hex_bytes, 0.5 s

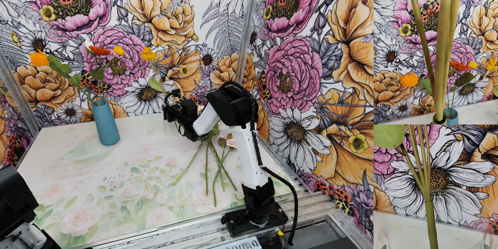R -80 456 820, -49 -2 87, 87 0 49, 70. L -460 56 428, 0 1 100, 100 -1 0, 4. Camera 633, 0 57 82, 100 0 0

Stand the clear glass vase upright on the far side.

7CB63A94C6857FB7C7ADF800800800800800800FFF
